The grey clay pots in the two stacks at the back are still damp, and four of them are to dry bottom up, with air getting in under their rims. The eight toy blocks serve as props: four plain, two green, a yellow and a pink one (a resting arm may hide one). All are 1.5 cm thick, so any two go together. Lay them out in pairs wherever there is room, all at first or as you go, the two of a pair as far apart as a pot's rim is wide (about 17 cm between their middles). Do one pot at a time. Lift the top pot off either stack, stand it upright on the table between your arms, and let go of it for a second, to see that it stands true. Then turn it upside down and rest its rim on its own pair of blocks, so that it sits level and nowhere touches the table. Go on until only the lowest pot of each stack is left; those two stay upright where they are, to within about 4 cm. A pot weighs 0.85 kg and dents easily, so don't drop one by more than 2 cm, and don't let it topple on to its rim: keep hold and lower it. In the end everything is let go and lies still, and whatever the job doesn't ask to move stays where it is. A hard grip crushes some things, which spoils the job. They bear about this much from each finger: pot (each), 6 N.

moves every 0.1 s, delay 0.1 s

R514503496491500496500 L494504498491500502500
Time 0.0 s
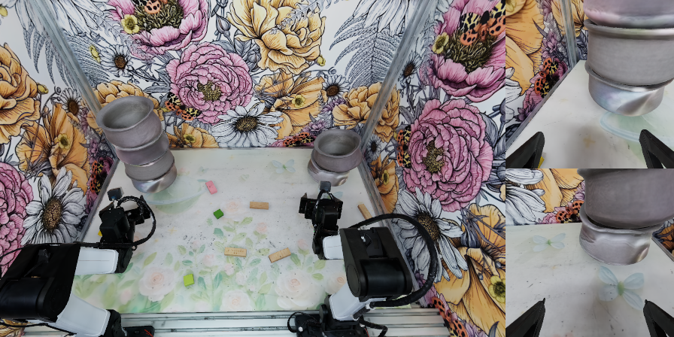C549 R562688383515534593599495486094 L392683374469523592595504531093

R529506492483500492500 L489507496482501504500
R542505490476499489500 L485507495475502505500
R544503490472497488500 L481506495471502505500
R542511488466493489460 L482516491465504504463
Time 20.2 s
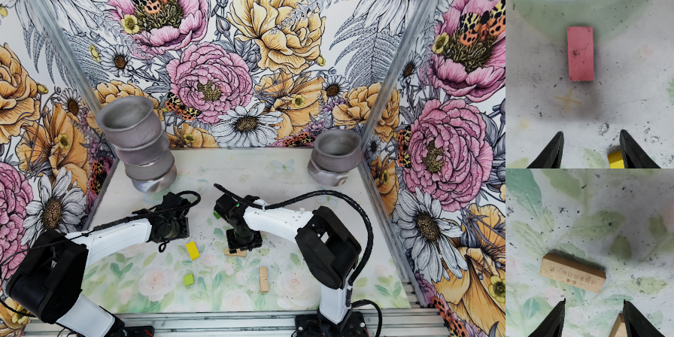C549 R491703342494600503596505529056 L436705354496592539598496519055

R461493565507478500500 L527492425477494493500
R463495564506478500500 L526492425477492495500
R468497559506480499500 L523493432479491497500
R472499554505481498500 L521493440481491498500
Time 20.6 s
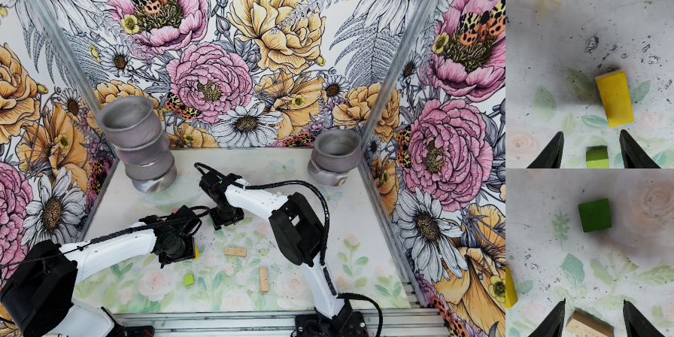C549 R476701363490599509587505549056 L444706331499599515598498522055

R481506539504485497500 L516498457487491498500
R489512527502489497500 L512504470491492498500
R499520512500493496500 L507511483495494499500
R503524508499497497500 L502519489497496499500
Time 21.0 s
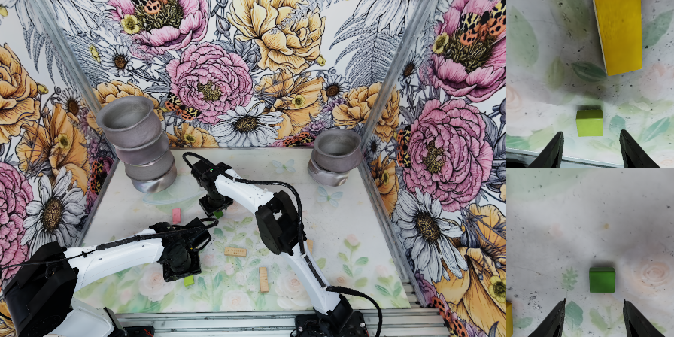C549 R467703376488599512579502561056 L449707319499600502596500527055

R503523507 L501520493498497499500
R502523507 L503518497
R502519507 L506510500501499497500
R502514508 L506504501502500497500
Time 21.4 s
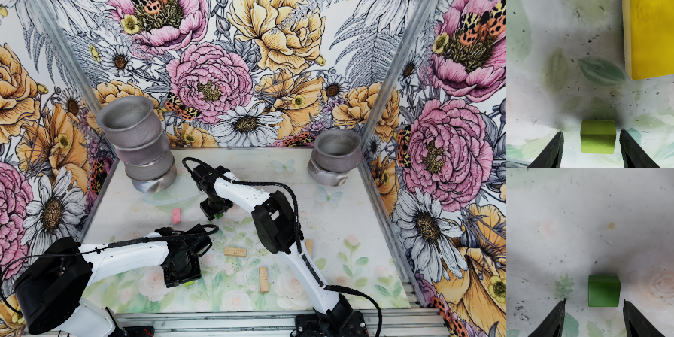C549 R467709375490599510577501563056 L448713317497600498595503530055

R501508509 L505500500502500497500
R501505508 L504499499
R502505507 L503499498
R502505507 L502499498
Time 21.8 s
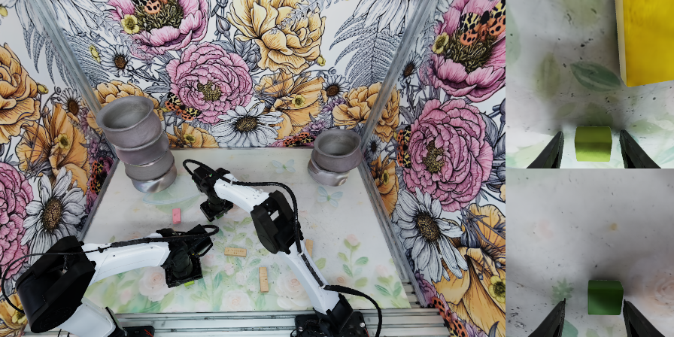C549 R467710376490599511577501563056 L449714317498600499595502530055

R503505506 L502498498
R502504504 L502498499
R500501502 L502498499
R498498500 L501498499
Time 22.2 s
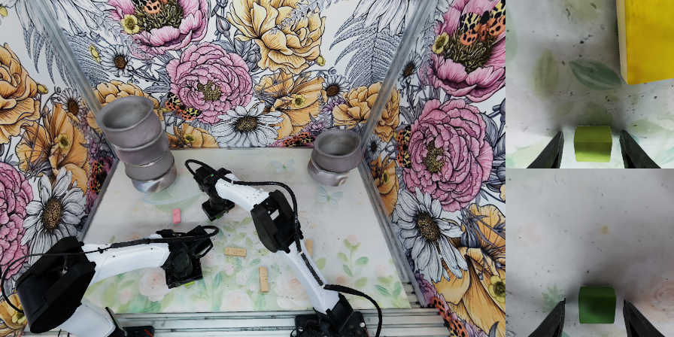C549 R468712377490599511578501562056 L449714317499600499595501530055

R498498500 L501498500
R499498500 L500498501
R499498500
R499498500
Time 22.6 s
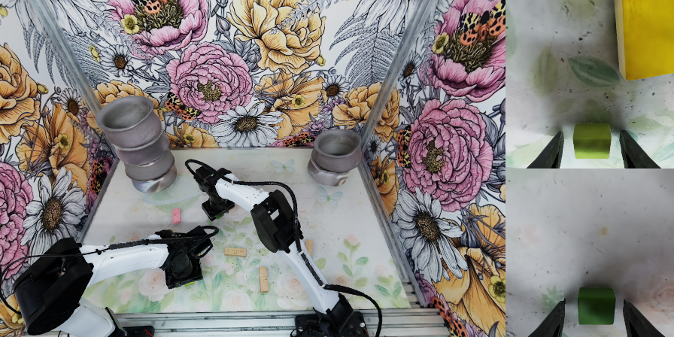C549 R468712377490599511578501562056 L449714316500600499595500530055

R499498500
R499498500
R499498500
R499498500
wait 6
R500500500500500500460 L500500500500500500460
R500500500500500500460 L501500500500500500460
R500500499500500500476 L501500500500500500476
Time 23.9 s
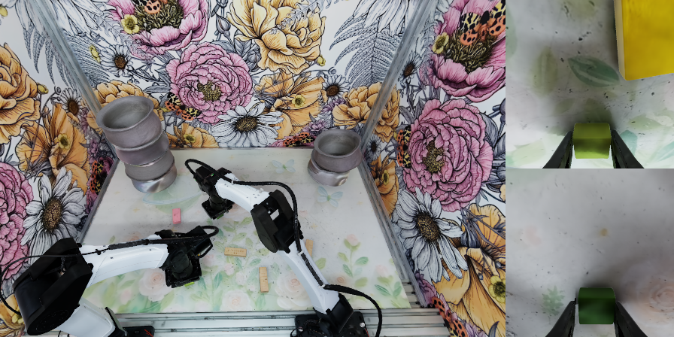C549 R468712378490599512578501562033 L449714316500600500595500530033

R500500499500500500484 L500500500500500501484
R500500500500500500484 L500500500500500500484
R500500500500500500484 L500500500500500500484
R502487499 L500490500
R503474498500498500490 L500480500
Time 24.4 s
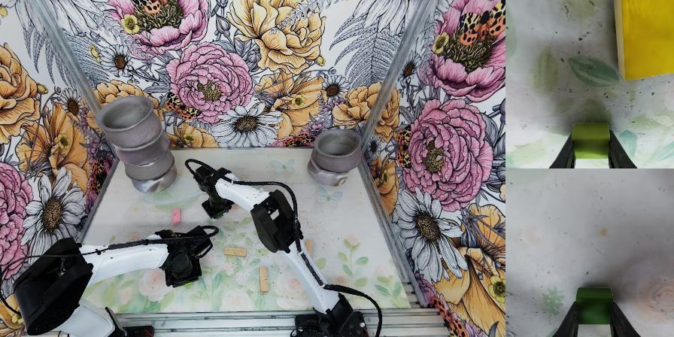C549 R468712378490599512578501562030 L449714316500600499595500530029

R513469493500494500490 L507474500500502500490
R523468486500490500490 L514472501500504500490
R544474475500483499490 L523478498499509501490
R555476471501478501490 L529484495499512502490
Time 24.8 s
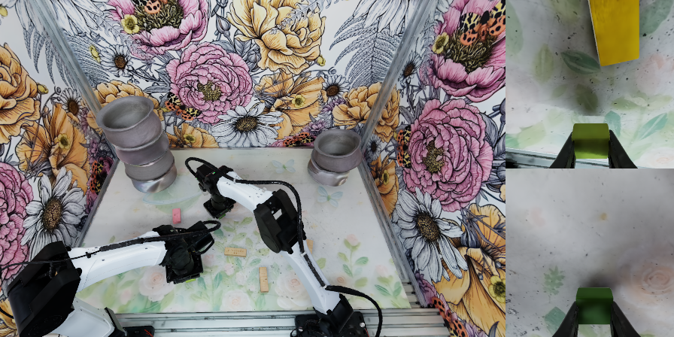C549 R473708374492599509574500567030 L453706317502600501596498527029

R561479469502472503490 L533494494498514502490
R560483471503469505490 L535501494498515503490
R556488471504467506490 L529508496498512503490
R554492470504466506490 L524511498499510502490
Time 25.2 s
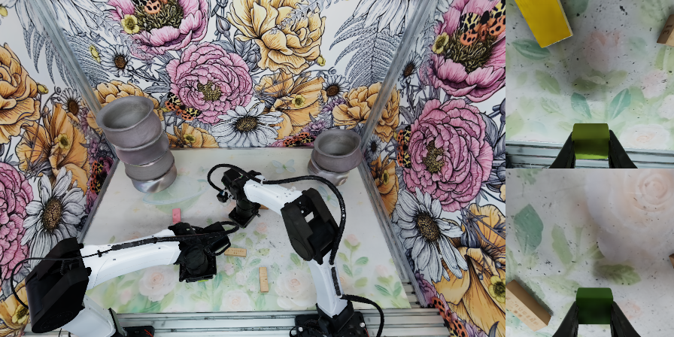C549 R496704362493600504557501582030 L464703316502600501599498513029

R542499476504470506490 L514516499499507502490
R530505481504475506490 L509519501499504501490
R513514490503482506490 L507521503
R502521495502488505490 L505522503
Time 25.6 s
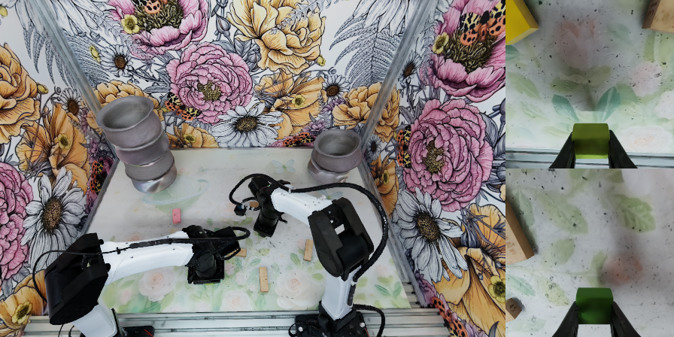C549 R511705354489599502534501594030 L468707315500600500600500507029

R496521499502493504490 L503523501
R495521500501497504490 L501522500
R497518498500498503490 L501517500
R498513496 L501512500
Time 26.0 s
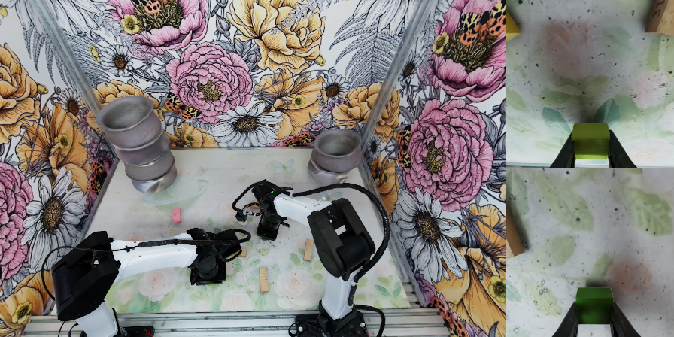C549 R512710354487599505527499596030 L469711316500600500600500507029

R499508496 L500510499
R499506495 L499509499
R500506494497500501490 L498508498
R500506493497500501490 L499505499
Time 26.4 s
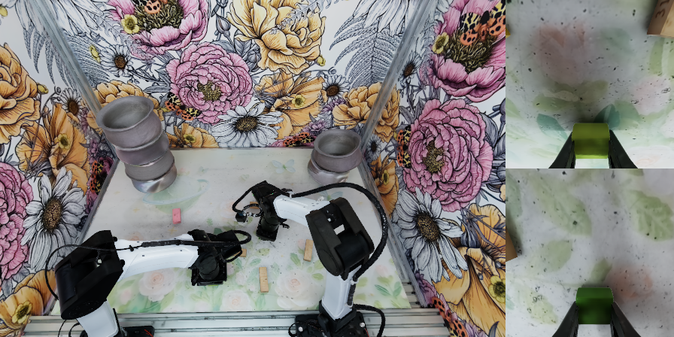C549 R511711354486599506527498596030 L469713316500600500600500507029

R500505494497500501490
R501504495
R501503497
R501503497
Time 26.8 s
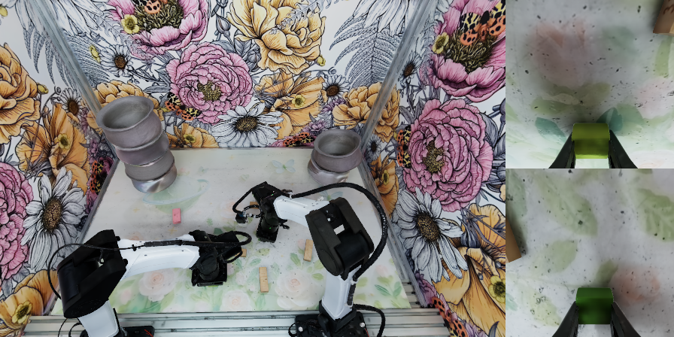C549 R511712353484599505526500596030 L469714316500600500600500506029

R501503497
R501503497
R501503497499500499527 L499499499500500500528
R501503497499500499527 L500499499500500500528
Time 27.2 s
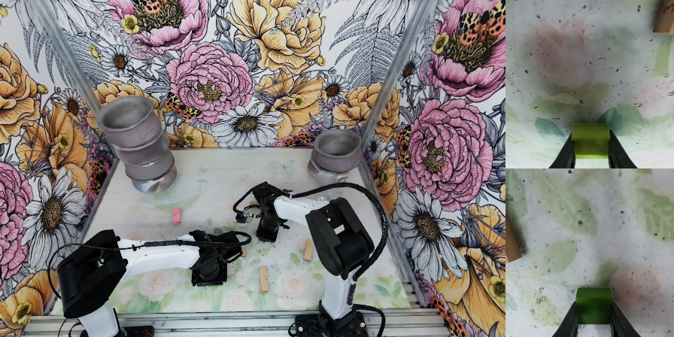C549 R511712353484599504527500596033 L469714316500600500600500506033

R501502498499500499520 L500499500500500500521
R499497502
R499497502
R498497502
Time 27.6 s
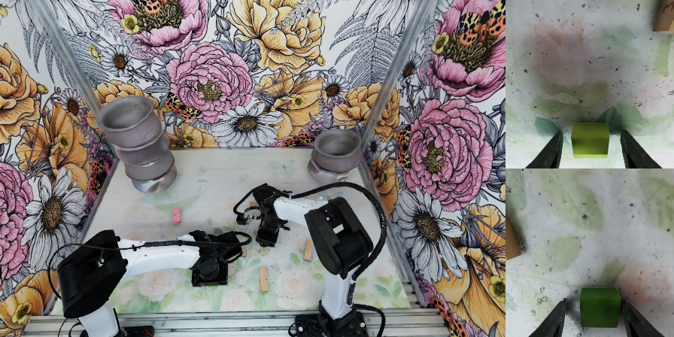C549 R512713352485599503527501596055 L469714316500600500600500506057

R499497502
R499487502 L500486501500501500500
R499478502 L500472501500503500500
R497471509501499501500 L505467507501513499500
R496465516502498502500 L510465513501522498500
R495465528503496504500 L514473519501535498500
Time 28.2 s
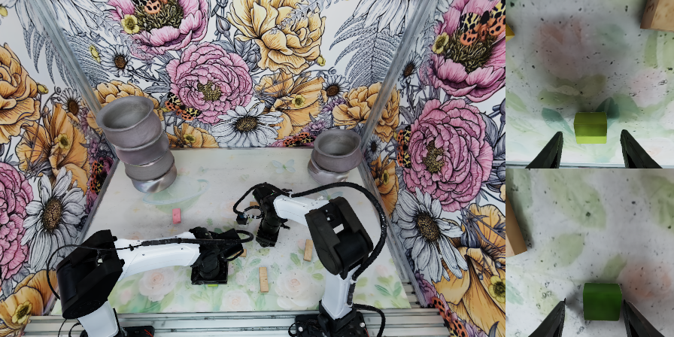C549 R512711352486599501526503596056 L470709316499600499600501499057

R497471533503495504500 L514482522501544499500
R497480540501492505496 L513491525500550500495
R496486544501490505500 L512497526500553502495
R495488548501488506500 L514497526500556501500
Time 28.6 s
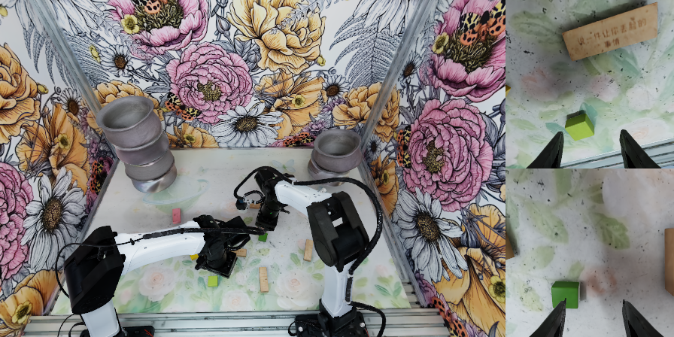C549 R510705364481598503523502597053 L476704323501600500591500459054

R494487549502487507500 L516495527500557500500
R494488544502488506500 L516494527501557500500
R495490538502489506500 L516495528501557500500
R496496526502490505500 L515496527501557500500
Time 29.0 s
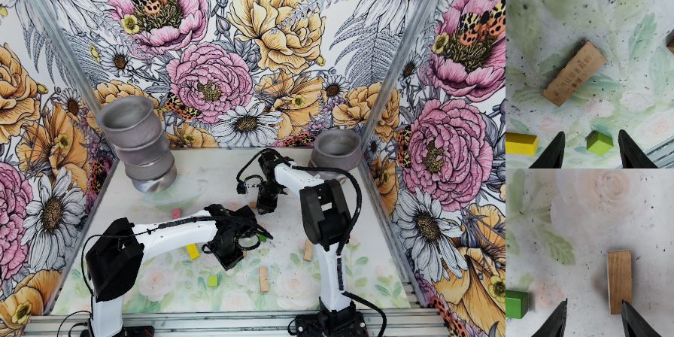C549 R509704381475597502513501599052 L482704330500600500557500418053

R497500518501492504500 L514496528500556500500
R497504509501495502500 L511502524500548500500
R497506507501497502500 L509508520500540500500
R497506506502498502500 L504517512500527500500
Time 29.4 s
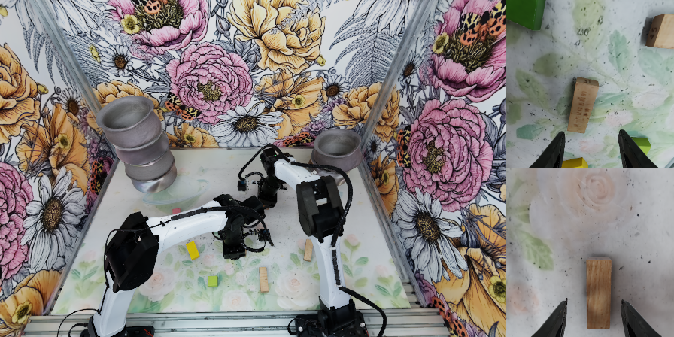C549 R509708386472596500507502600052 L487704338500600500510500400053

R497508506502499502500 L502522508500517500500
R498509505 L503523508501508499500
R499509505 L502524507502504498500
R499504505 L502518507
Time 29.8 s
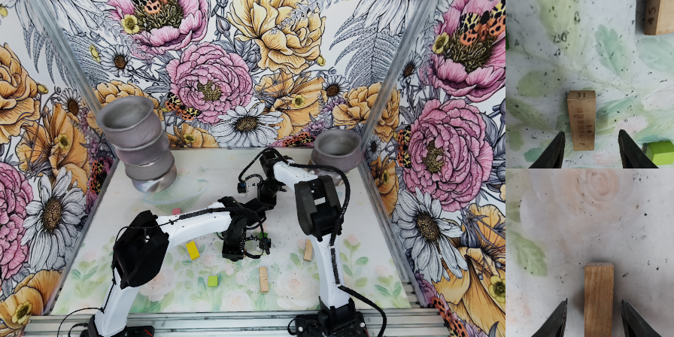C549 R508712386471596499506502600052 L487710338498600498491498400053

R499499505 L502510508
R499496505 L504504509502500498500
R499496504 L503502508
R499496503 L502502507
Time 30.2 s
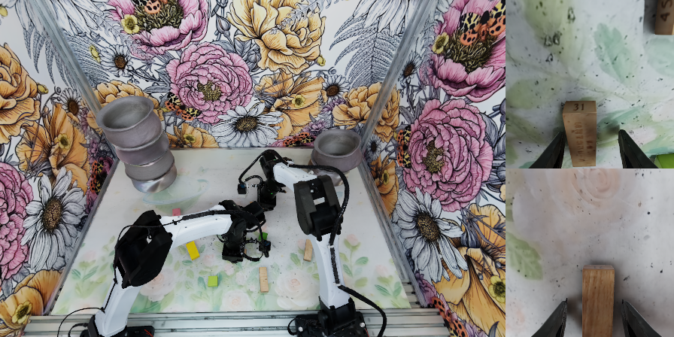C549 R508713386471596500505502600052 L488713338498600498490498401053

R499496503 L502502507
R500497503 L502501507
R500497503 L502500506
R500497503 L502498504
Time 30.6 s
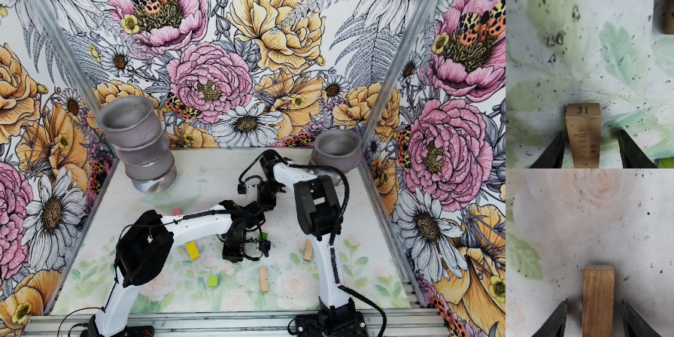C549 R508713387471596500505502600052 L487714339498600498490498400053

R499497502 L502498502
R499497502 L502498502
R498497502 L501498501
R499497502
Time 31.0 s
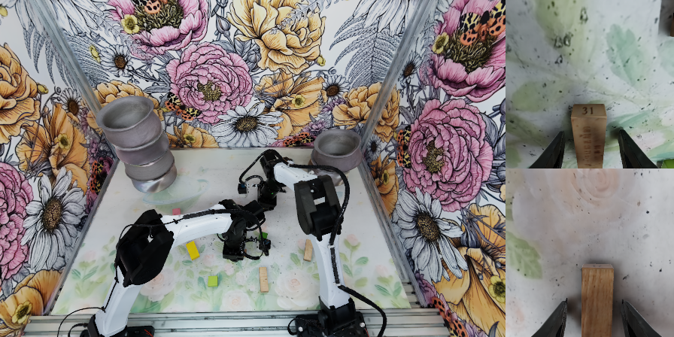C549 R509713387471596500506502600052 L488714340499600499490499400053

R499497502
R499497501
R499498501
hold
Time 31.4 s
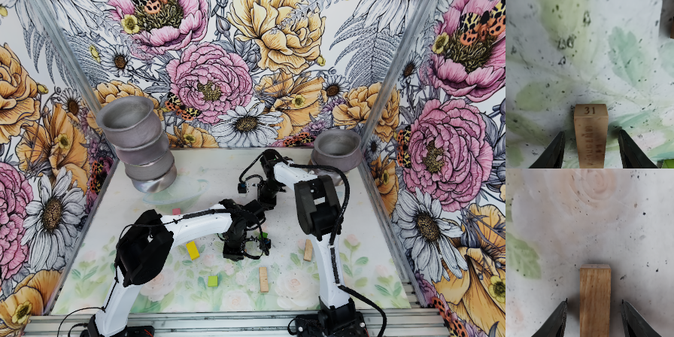C549 R508712387470596501506501600052 L488714340499600499490499400053

hold
hold
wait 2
R500500500500500500460 L500500499500500500460
R500500500500500500460 L500500500500500500460
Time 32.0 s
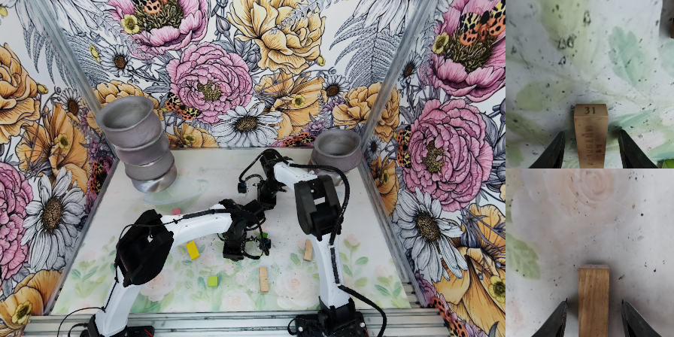C549 R508712387470595501506501600043 L488714340499600499490499400043

R500500500500500500480 L500500500500500500479
R500500500500500500490 L500500500500500500489
R500500500500500500490 L500500500500500500489
R500500500500500500490 L500500500500500500489
R500489500 L499487499500499500490
R500478500 L497473499500497500490
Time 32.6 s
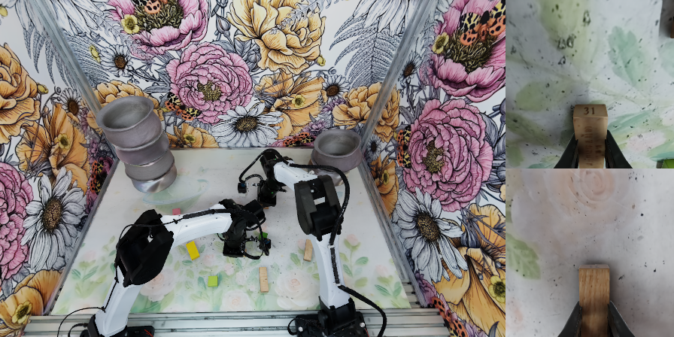C549 R508712387470595501506501600024 L488714340499600499490499400024

R495473499500504499490 L487468496500489499490
R492472496499508498490 L476466494500480499490
R486476493497516496490 L459472489500466499490
R478477492497522494490 L447479486500457499490
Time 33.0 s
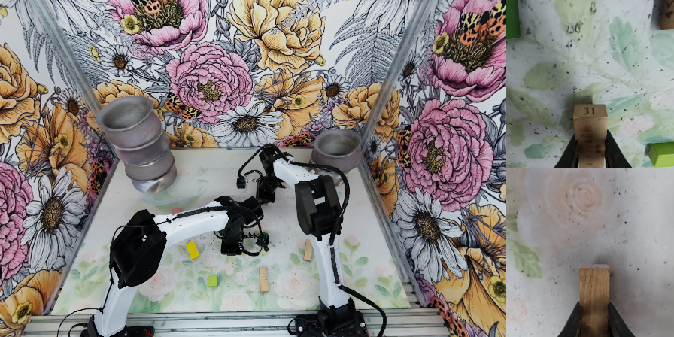C549 R507708389470595502509501600024 L485708339499600499500499400024

R472480494497530493490 L442488484500450499490
R470484495498535493490 L446491486501447499490
R471488497498540493490 L449493488503446498490
R473492498499543493490 L450493489504446498490
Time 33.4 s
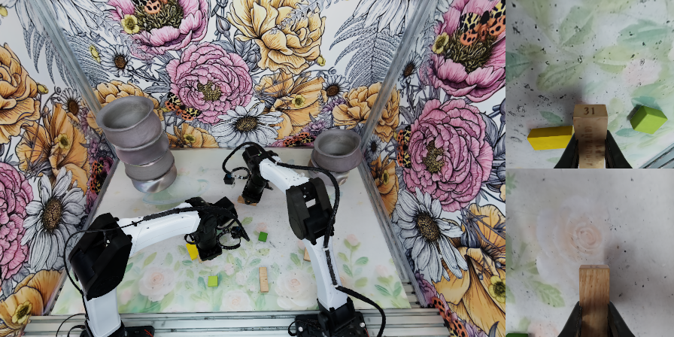C549 R495703387475597505531503595024 L464705334497600496545498411024

R473496500500544494490 L449494488504445498490
R473503500500545495490 L448494489503445498490
R474507499500546497490 L448495489503445498490
R474507499501546498490 L447496487502446499490
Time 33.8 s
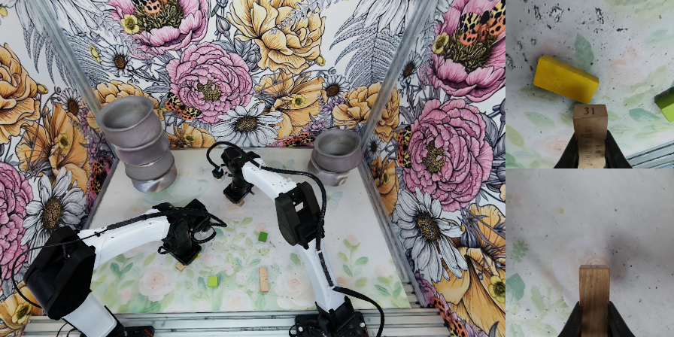C549 R483700386481597513563502577024 L446704330498600497585500447024

R474505501503545500490 L447498485502446499490
R473503503505544501490 L447498485501447499490
R479507503506539501490 L447500484501448500490
R484511504505534501490 L449501484500450500490
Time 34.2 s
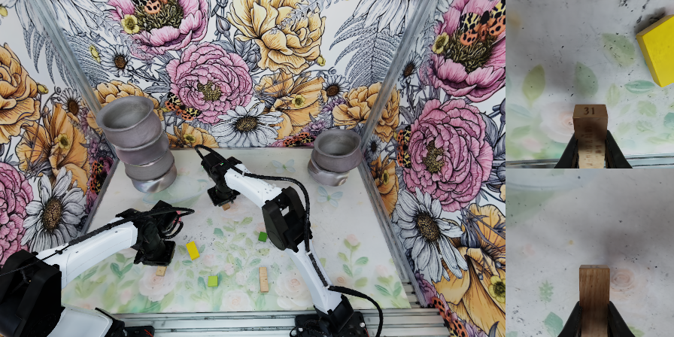C549 R472700384486597520587502549024 L428703326500600499600500499024

R493517505505526500490 L459508484500459500490
R498520509505519500490 L468513485499468500490
R501521510505513500490 L483521488499480500490
R503524509504509499490 L493525494500489500490
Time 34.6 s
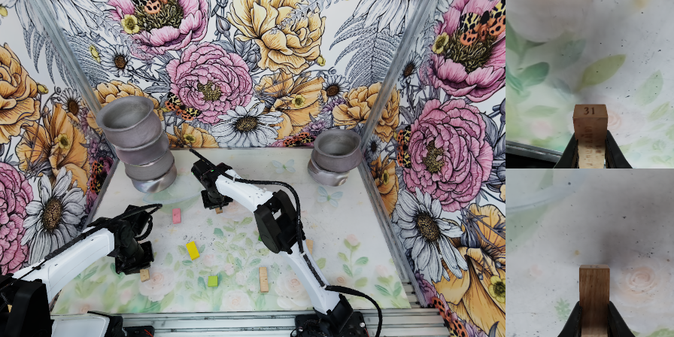C549 R468704383490596524596503529024 L414705322500600499592501540024

R503525508504506498490 L499525499501495500490
R502524507504504498490 L500525501501497499490
R502518507504504498490 L500518501
R502513507504503498490 L500510500
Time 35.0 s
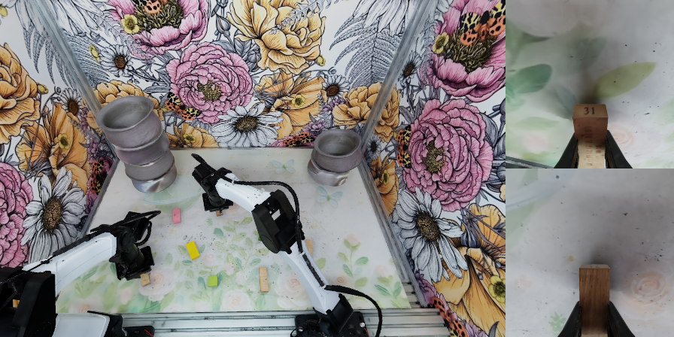C549 R468709384490596525597503526024 L413712321500600498589501545024

R502509507504503498490 L500505500
R503508506504503498490 L500504498
R504508505503503497490 L500504496
R504508504503503497490 L499504495
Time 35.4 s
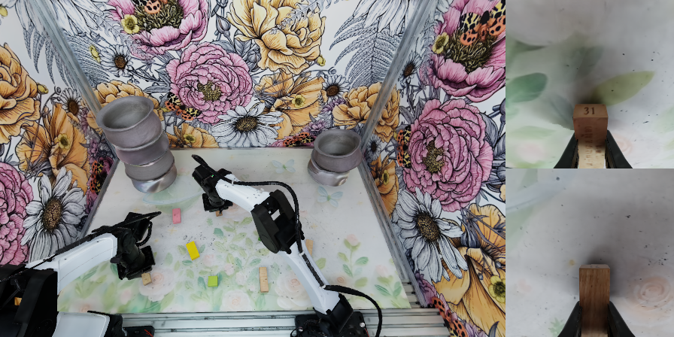C549 R468710385490596526597503525024 L413713322500600500589500545024

R504506503502503497490 L499503495
R502505502502502498490 L500502497
R501503501
hold
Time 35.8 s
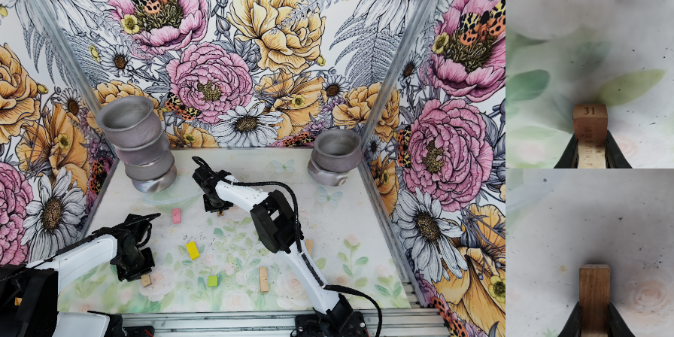C549 R469712386493596528597500523024 L413714321500600499589500546024

hold
hold
hold
hold
R500499499499500500529 L500499500500500500528
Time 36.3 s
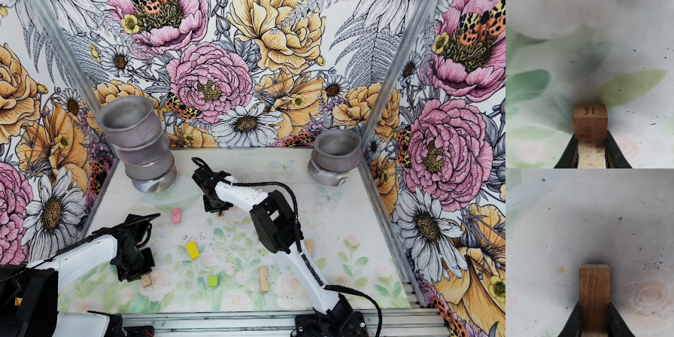C549 R469712386493596529597500523024 L413714321500600499588500547024

R500499499499499500529 L500499500500500500528
R500499499499500500519 L500499500500500500519
hold
hold
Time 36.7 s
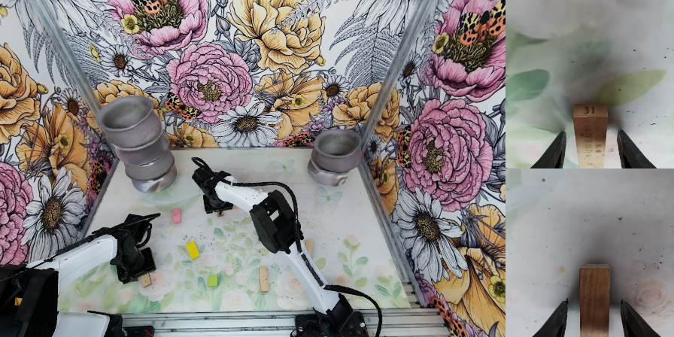C549 R469712386494596529597500523051 L413714321500600499588500547050

hold
R500486500 L500485502501501500500
R500474500499501502500 L500471503
R507467500497506505540 L498455513505509500516
R516467497494512507540 L496445521507517500516
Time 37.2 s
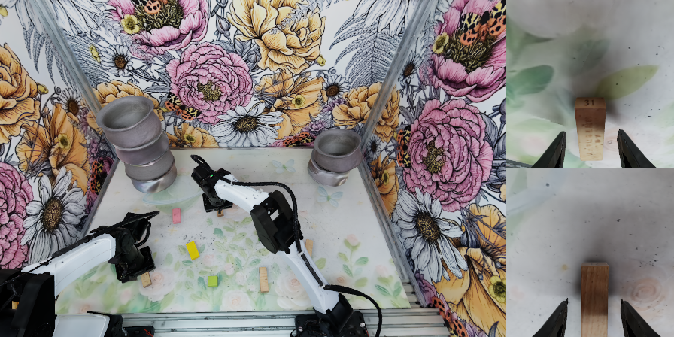C549 R468709386493596528598500522061 L413710322501600501589499546054

R528471494490521511523 L493441529510528501508
R538466496488530516500 L490440534512536503500
R544463497486536519500 L489439539514543505500
R544464496485539521500 L489437542516547507500
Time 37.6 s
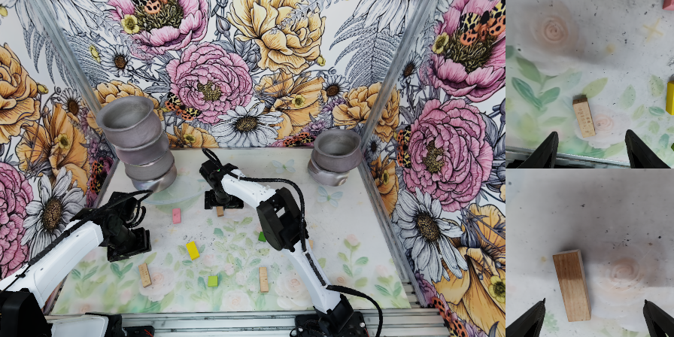C549 R477707384492598518600508502093 L411691333502599514597495524066

R540468494485539522500 L490437544517548510500
R538473490483539522500 L491439546517549513500
R536473490483539522500 L491440547516548516500
R534472492484539522500 L491439548517547518500
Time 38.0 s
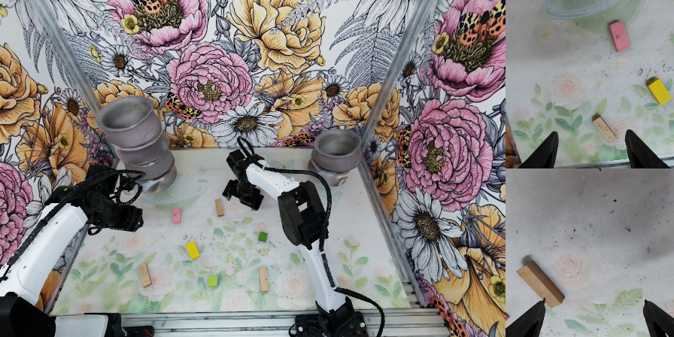C549 R493702383481598507589520459093 L408670348503595532598503481066

R534472493484540522500 L491438549518546521500
R534472494484539523500 L491438550519546523500
R533472494484539523500 L491437550519544526500
R533473494484538523500 L490437551520543528500
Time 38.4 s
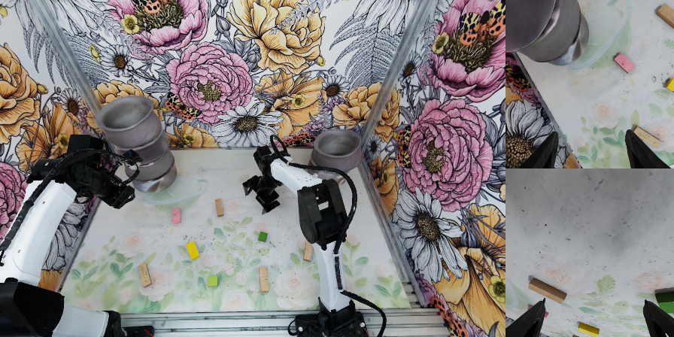C549 R507699382467594500560522423093 L405650364502588548579527446066

R533472493483538523500 L490437551519541530500
R532472493483537523500 L490436551519539532500
R533472493482536524500 L491437550519537533500
R533473492482536524500 L491440548518535534500
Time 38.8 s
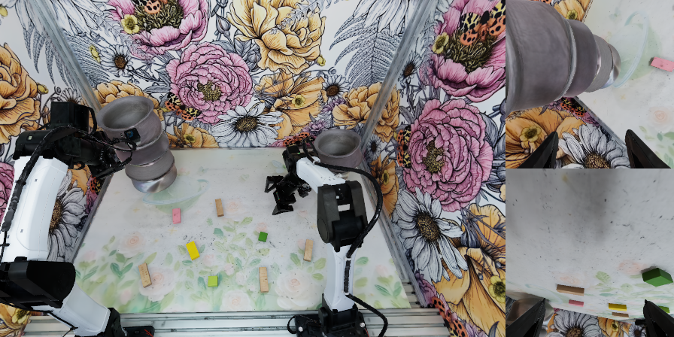C549 R521696381450587501520512403093 L402630380500577564543557430066

R519477493488525518500 L494460531512525525500
R505479494494514513500 L497480516507515516500
R494481495499505508500 L500496503502508508500
R491483495501501506500 L500496503502505504500
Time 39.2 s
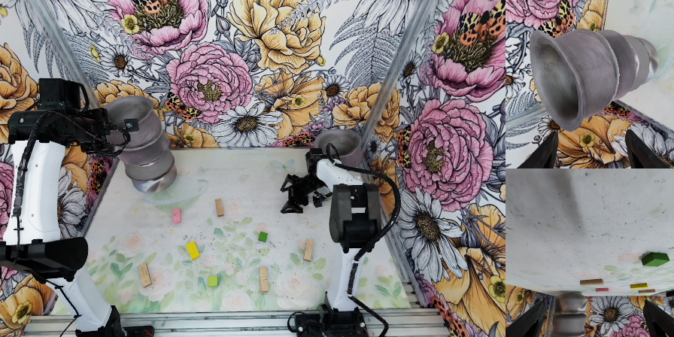C549 R530694380440580505492500400093 L401619389499570572512571431066

R493484495502500505500 L500493504503503502500
R494485495502499504500 L500492504504502501500
R496487496502499503500 L500491505504502501500
R497492496 L500493505504501500500
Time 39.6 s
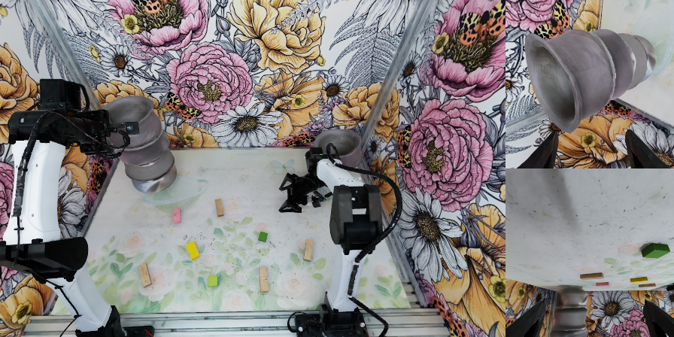C549 R528691380437578506491501400093 L401620389500571571508571430066

R499498496 L499493505504500500500
R500502497 L499496505
R501502498 L499497503
R501502499 L500499502
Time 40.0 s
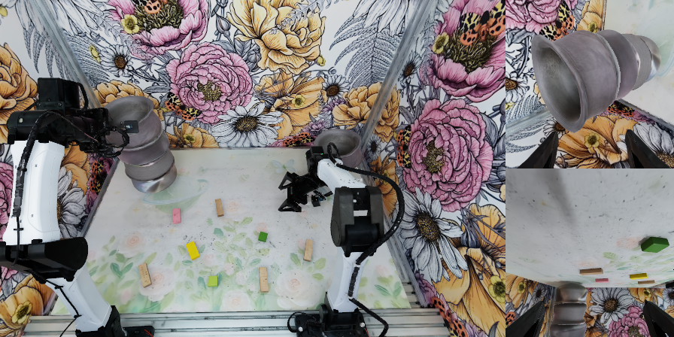C549 R528689379436577507491501400093 L401618390500569573507573432066

R501502499
hold
hold
hold
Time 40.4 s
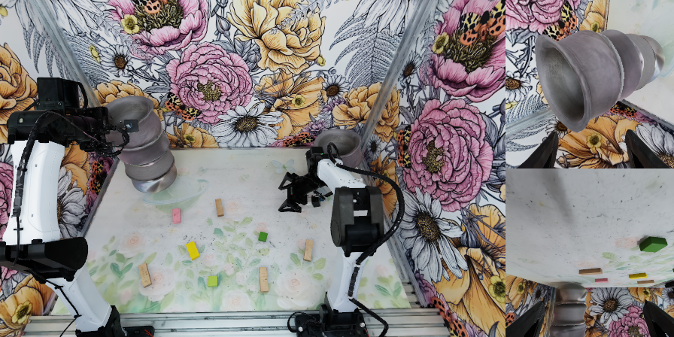C549 R528689379436577506491501400093 L401618390500568574507573433066

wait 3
L500498499
L500498499
L500498499
hold
hold
